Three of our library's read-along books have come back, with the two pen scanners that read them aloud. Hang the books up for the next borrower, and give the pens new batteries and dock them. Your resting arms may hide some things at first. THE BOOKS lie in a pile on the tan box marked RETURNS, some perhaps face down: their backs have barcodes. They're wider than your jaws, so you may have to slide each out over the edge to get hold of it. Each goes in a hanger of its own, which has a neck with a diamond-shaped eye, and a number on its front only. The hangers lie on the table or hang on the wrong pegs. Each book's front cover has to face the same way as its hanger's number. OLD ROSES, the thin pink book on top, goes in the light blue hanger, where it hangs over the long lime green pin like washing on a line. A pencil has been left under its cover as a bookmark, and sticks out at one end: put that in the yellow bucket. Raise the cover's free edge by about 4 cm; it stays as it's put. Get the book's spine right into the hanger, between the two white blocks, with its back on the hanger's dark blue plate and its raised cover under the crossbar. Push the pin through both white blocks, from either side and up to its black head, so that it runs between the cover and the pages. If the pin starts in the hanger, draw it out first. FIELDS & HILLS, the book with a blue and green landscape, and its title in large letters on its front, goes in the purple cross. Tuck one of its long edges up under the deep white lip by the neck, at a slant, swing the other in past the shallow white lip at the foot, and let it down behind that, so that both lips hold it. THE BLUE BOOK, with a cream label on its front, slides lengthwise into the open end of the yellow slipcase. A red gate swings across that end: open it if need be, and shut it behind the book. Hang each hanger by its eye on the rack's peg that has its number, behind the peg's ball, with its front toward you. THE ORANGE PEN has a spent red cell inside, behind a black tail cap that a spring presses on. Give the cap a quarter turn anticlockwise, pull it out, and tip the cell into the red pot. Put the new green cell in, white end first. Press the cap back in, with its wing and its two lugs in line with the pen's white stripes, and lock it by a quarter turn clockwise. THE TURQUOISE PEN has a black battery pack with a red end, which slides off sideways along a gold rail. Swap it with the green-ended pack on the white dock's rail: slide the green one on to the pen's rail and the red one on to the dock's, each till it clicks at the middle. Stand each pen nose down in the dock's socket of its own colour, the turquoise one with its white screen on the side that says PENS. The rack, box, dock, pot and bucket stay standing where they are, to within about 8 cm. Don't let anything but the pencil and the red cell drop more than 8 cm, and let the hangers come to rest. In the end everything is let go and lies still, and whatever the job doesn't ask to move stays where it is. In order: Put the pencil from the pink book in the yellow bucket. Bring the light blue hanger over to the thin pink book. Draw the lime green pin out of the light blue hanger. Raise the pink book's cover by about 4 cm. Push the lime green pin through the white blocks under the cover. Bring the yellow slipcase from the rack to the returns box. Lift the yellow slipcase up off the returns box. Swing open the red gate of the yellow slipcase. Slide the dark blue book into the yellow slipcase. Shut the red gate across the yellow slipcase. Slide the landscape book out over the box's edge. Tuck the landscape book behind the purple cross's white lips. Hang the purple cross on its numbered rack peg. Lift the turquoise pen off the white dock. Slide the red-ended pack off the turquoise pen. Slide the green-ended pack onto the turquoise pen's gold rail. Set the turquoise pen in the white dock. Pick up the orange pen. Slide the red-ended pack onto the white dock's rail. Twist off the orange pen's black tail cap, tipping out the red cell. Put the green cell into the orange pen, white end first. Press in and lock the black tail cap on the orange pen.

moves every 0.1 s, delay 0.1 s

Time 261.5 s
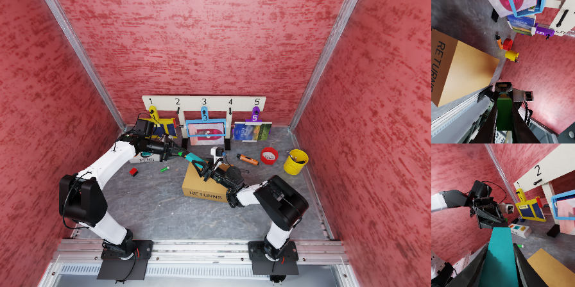C551 R477663359416485553539552576034 L466662367589544510538414535020

R498497498 L499500500
R498497498
R498497498
R498497498
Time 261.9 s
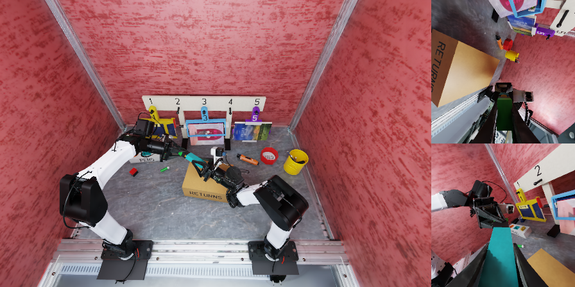C551 R477663359416485553539551576034 L466662367589544510539414535020

R498497498
R498497498
R498497498
R498498498
R498498498
R498498499
R498498499
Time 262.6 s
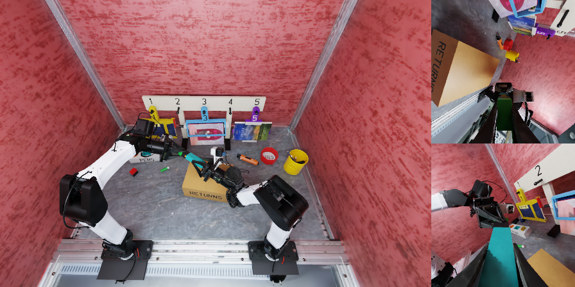C551 R477663359416485553539551576034 L466662367589545510539415535020

R498497498
R498497499
R498497499
R499497499
R499497499
R499497499
R499497499
R499497499
R499497499
R499497499
R499498499
R499498499
R499497499
R499497499
R500498500
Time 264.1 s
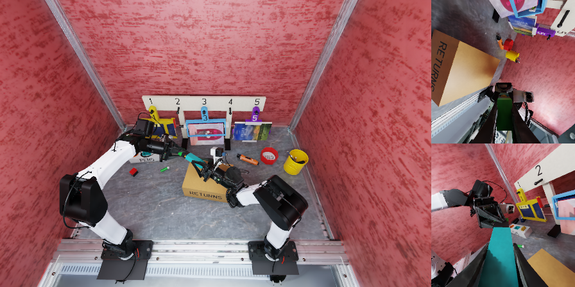C551 R477663359416485553539551576033 L466662367589545510539415535020

R505511508496504497490 L500497499500500499527
R511523516491509494490 L499494498500500498527
R511524516491509494490 L499494498500500498522
R514525519491510494490 L499494498
R515522518492510495490 L499494498
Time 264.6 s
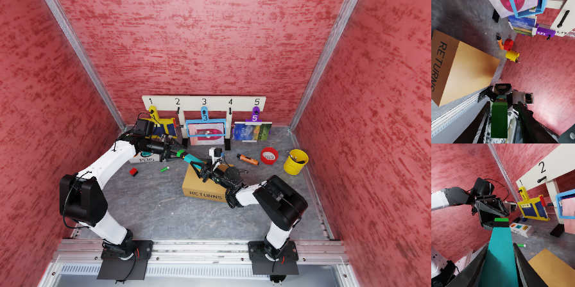C551 R475664358415486551538552577033 L466662367589545510539415535045

R515521518493510495490 L500494498
R515520518493510495490 L490491492499502498500
R515520518493510495490 L481487486497503498500
R513519515493509496490 L472481487499502498500
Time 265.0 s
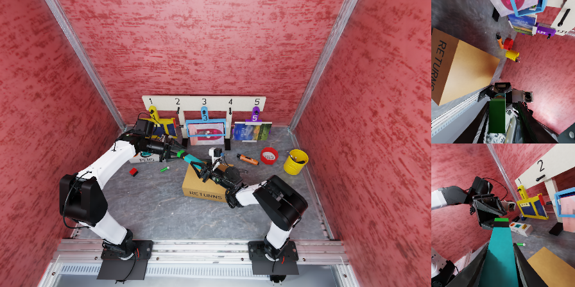C551 R475665359416488552539552576033 L465662366589544509539415535045

R512515512495507497490 L469476491501501498500
R511506503482502510490 L475475494506502496520
R511499494469498523490 L481475496510503494520
R507490490463495532490 L487480494511504494511
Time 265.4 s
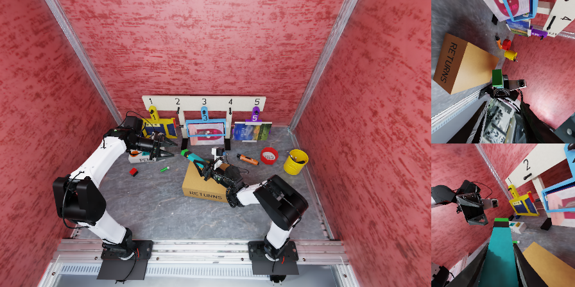C551 R478669362419492558543561567033 L456657366590543511537413533059

R503478490463494536490 L491482493512505494500
R499471491465494538490 L493482491512505494500
R498469490466493538490 L494483491512505494500
R496467488468493537490 L494485491511505494500
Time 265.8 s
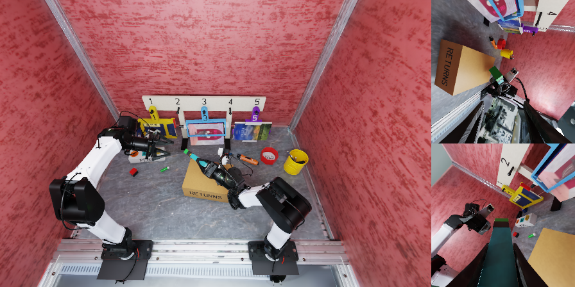C551 R481667361421491561519591537033 L453653366592537512534409522065

R495466488470492536490 L494488491510504495500
R491466490472492535490 L498489488510505495500
R486468493473492533490 L501488485509505496500
R487473495482494524490 L502490486506504497500
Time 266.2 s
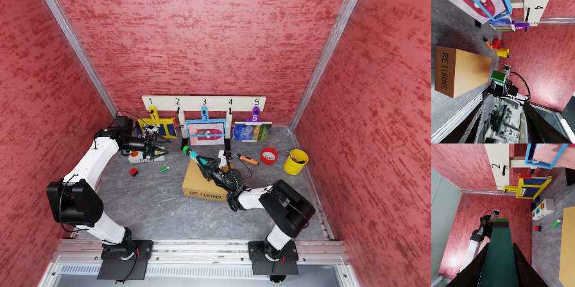C551 R479662359423486562487599506033 L451650365594532513531406511065

R491477496491495516490 L502493490503503497500
R496485497496497509490 L501497492501502498500
R497487496499498506490 L501500494
R496487496501498504490 L501500494
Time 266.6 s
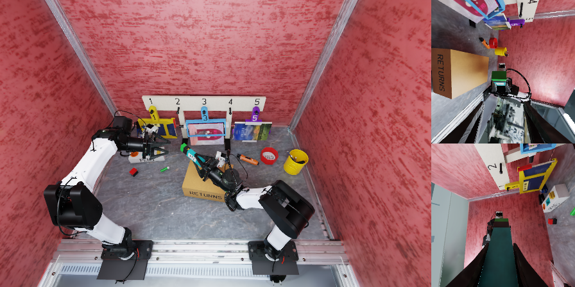C551 R477659359424483562473596493033 L452648363594530512530405505065

R496487496502498503490 L501499494
R496488495503498503490 L500499495
R497490496503498502490 L500498496
R499492497503499501490 L500499498
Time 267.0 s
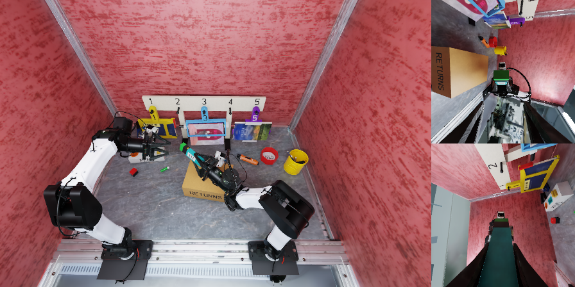C551 R476657359424482562471595492033 L452648362595530511529405505065

R500493498
R500494498
R500496498
R500498499
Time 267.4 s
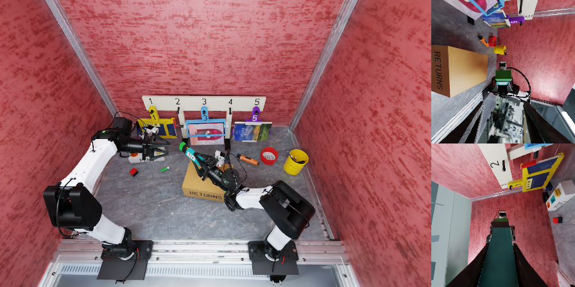C551 R476656359424480562470595493033 L452648361595529511529404505065

hold
hold
hold
hold
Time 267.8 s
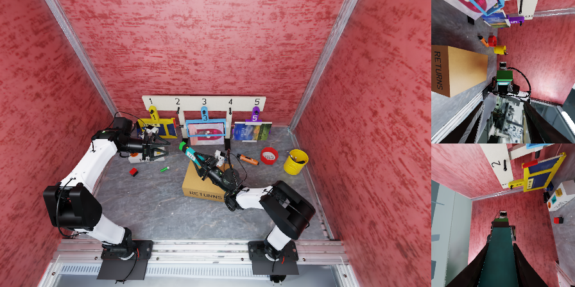C551 R477655359424479561469595494033 L452648361595529511529404505065

L510501508502498500500
L520502515504496500500
L528504516504495500500
L532503515504495500500
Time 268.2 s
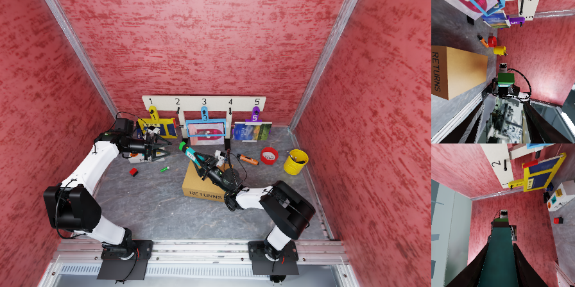C551 R476655358424479561470595494033 L455649362595528511528404506065

L529503515504495501500
L524503514503494501500
L519503513503494501500
L512501512503495501500
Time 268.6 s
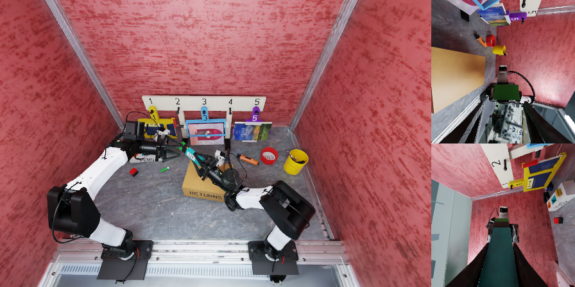C551 R476655358424479561470595494034 L464652363595528511528404506065

L510500511503495501500
L509499509503496501500
L510502507502496501500
L510503507502497501500
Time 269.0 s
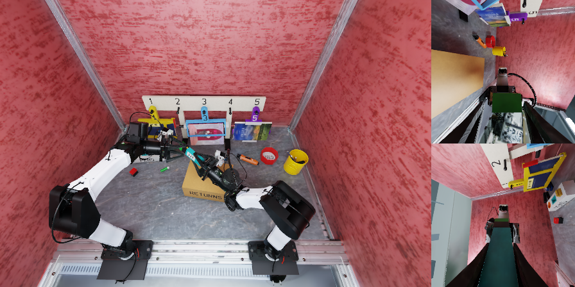C551 R476655358424479561470595494034 L468653363595528512527404506065

L509503507502497501500
L509502507502497501500
L509503507502497501500
L507504508501496502500
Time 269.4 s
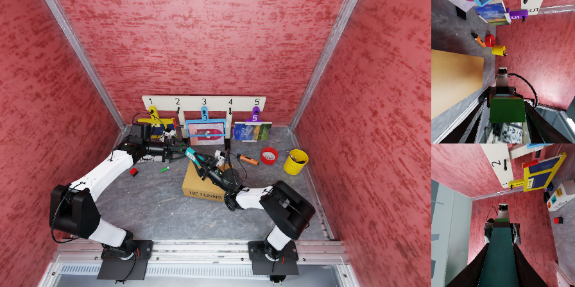C551 R476655358424479561470595494034 L470653363595528511527404506065

L504503509501496502500
L502502509502496501500
L501502509502496501500
L501502508502497501500
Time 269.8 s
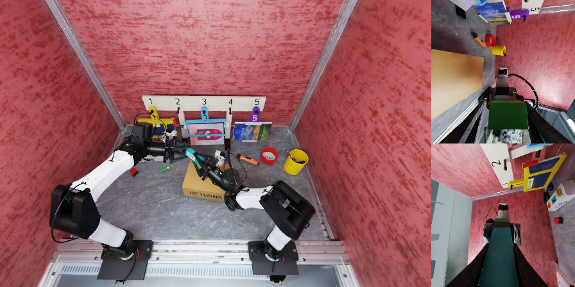C551 R476655358424479561470595494034 L471654363595528511527404506065

L501502508501497501500
L501502507501497501500
L502502505
L501502503
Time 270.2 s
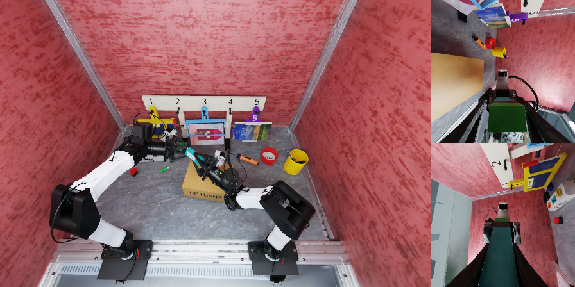C551 R476655358424479561470595494034 L471654364595528514528404505065

L501502502
L500503501
L500503500
L500502500
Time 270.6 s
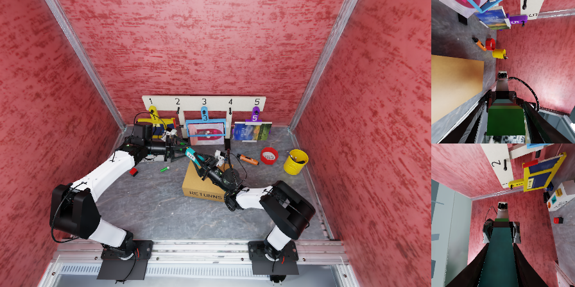C551 R476655358424479561470595494034 L472654365595529515528404505065

hold
hold
hold
hold
L500500499500500500460
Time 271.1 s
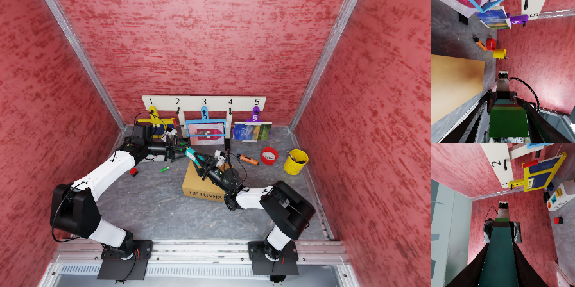C551 R476655358424479561470595494034 L472654365595529515528404506065

L500500499500500500460
L500500499500500500460
L500500500500500500467
L500500499500500500467
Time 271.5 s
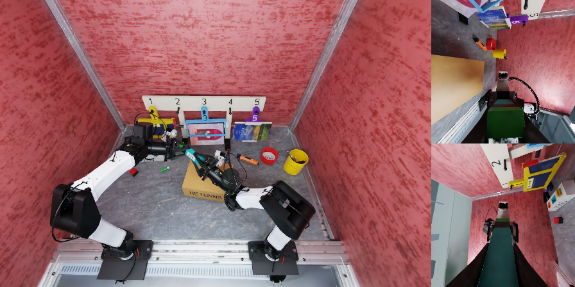C551 R476655358424479561470595494034 L472654365595529515528404505034

L500500500500500500467
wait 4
R500500500500500500532 L500497499502501500490
R500501500500500500532 L501495500503502499490
R500500500500500500528 L501495500503502499490
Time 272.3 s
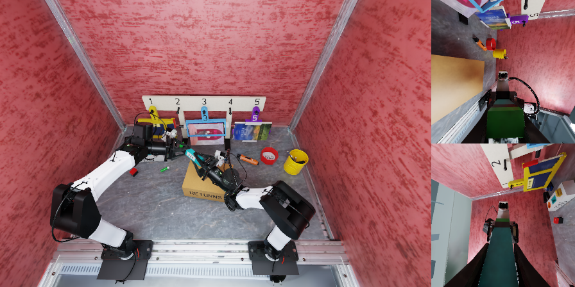C551 R476655358424479561470595494049 L472654365595529515528404505034

R499502501 L501495500503502499490
R499503501 L501495500503502499490
R499503501 L501495500503502499490
R512505489500499499500 L501495499503501499490
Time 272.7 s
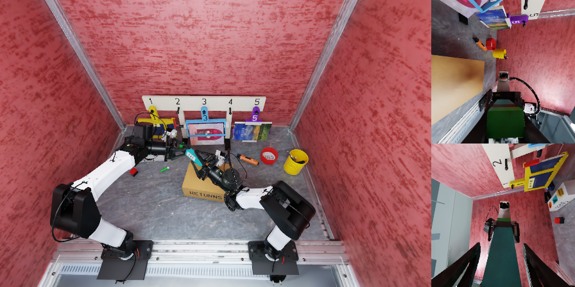C551 R477655358424479561469595495064 L472654365595529515528404505034

R524508477501498499500 L500494499
R533521466501496493500 L500494499
R536531464502494488500 L500494499
R530542486507491474500 L475513514510492514490
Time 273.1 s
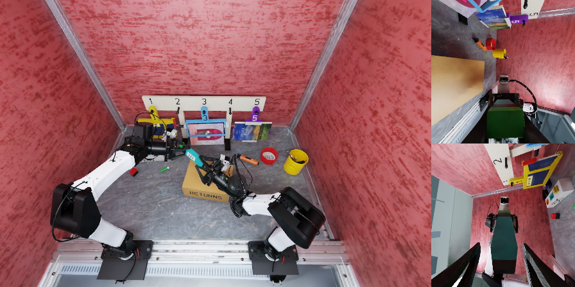C551 R483656351422479559471596495064 L472654365595529515528404504034

R523552505511488461500 L450533528518482529490
R522558520514487454500 L430541537521477539490
R522560521514484452500 L418541540521475544490
R525556520516482453500 L416535537520478546490
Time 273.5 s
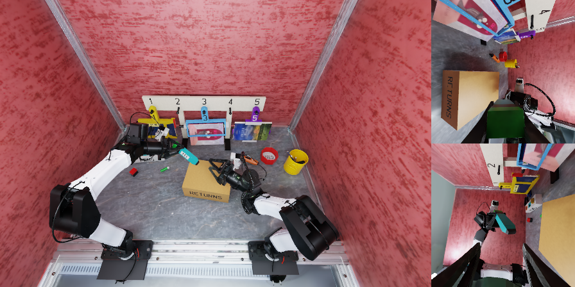C551 R495665356416498554502600507064 L460662373584544532548412495034

R529558520516481454500 L415528536520480547490
R534562520515479454500 L413523536519481548490
R538566520514479455500 L410520536517481548490
R543565518513477456484 L408518536515481548490
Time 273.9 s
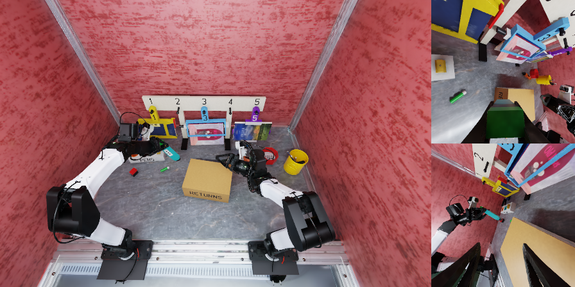C551 R506674368416524548542586530064 L437671384552564556580441493034

R546564516513476457484 L407517537513481548490
R549562513512474458491 L413516535511482545490
R551560509511473458500 L419515532509483542490
R553559506509471459500 L439513530507487531490
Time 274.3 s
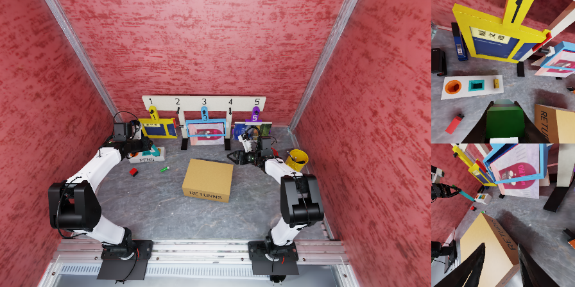C551 R521686381424550542565554553049 L414677393515571569598479501034

R555558505507470458500 L456513528504490521490
R556555507505470461500 L473517523502493512490
R555552507503470463500 L483517519501495507490
R551548506501472468500 L486507513502495504490
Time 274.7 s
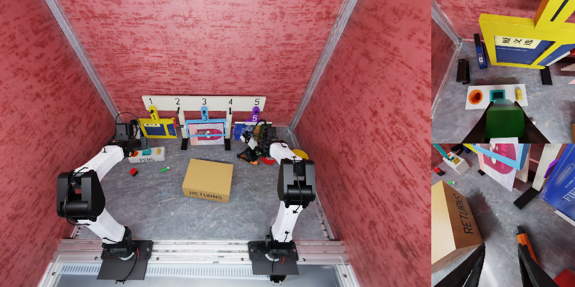C551 R537697392439571535564517575049 L404684400499571571600497505034

R547545504499475472500 L487500509502495504490
R531537493495482481500 L488496505502495503490
R517529485492489489500 L488497504502495503490
R507522479490494495500 L488498504501495503490
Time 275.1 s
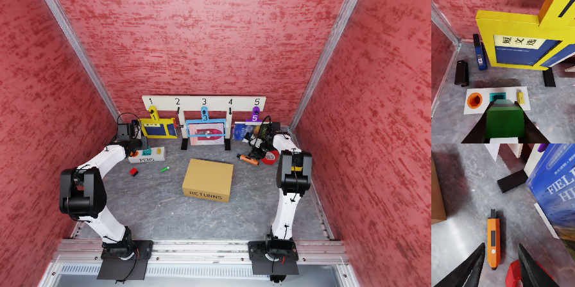C551 R550705399454583531548494587049 L404685402498570571600497505034

R502518481490497499500 L488498503501495503490
R501517484490498500500 L489499503501495503490
R501516485490499501500 L492499501501496502490
R501515487491500501500 L496500501
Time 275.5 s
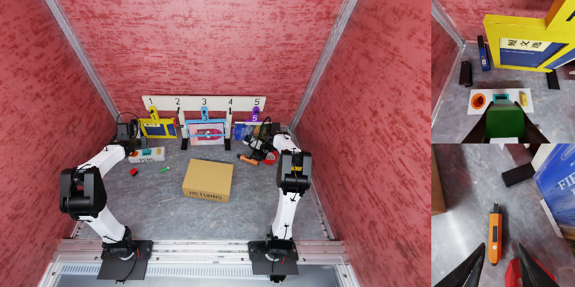C551 R551706397455585527544494590049 L401685403494570572600500508034

R501511489493500501500
R501505493496501501500
R501502497
R500501499
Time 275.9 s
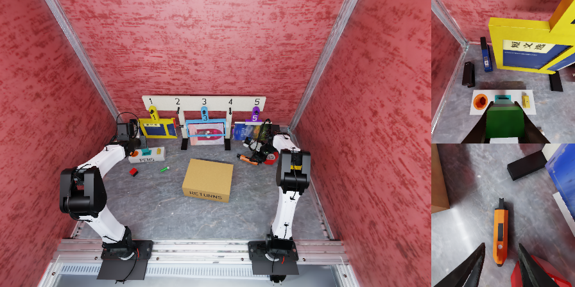C551 R551709394455586522544500590049 L401685403492569572600501509034

hold
hold
hold
R496507503501501500500 L500504500
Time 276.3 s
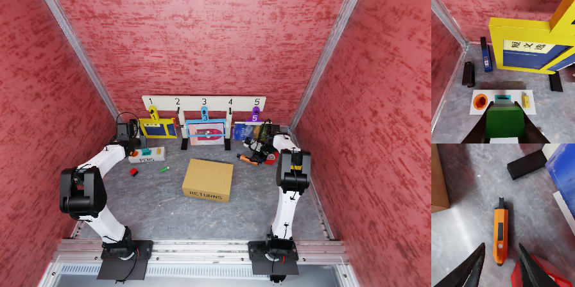C551 R551709394455586522544500590049 L401685403492569572600501510034

R494513506 L499507501498500499490
R491520506 L499510502
R488524505 L499511502500501499490
R490518503 L500505502
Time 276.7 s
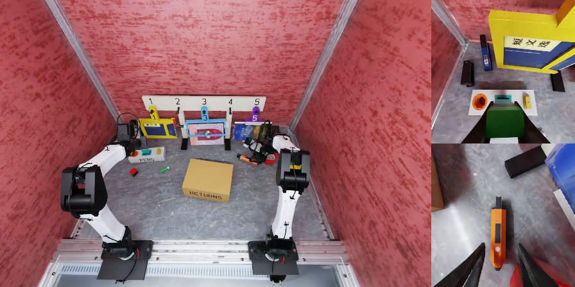C551 R551712395455586523545500589049 L400687404492570571599501510034

R489516503499500499500 L501506501
R490513503 L501511498
R490514503 L502515496
R492511502 L502513496
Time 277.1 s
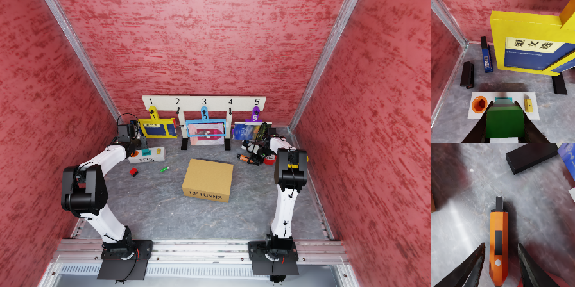C551 R549717395455587522545501589049 L400688405492568573599500511034

R494508501 L502512497
R496505500 L502512497
R496505500 L502514496
R496504499 L501515497
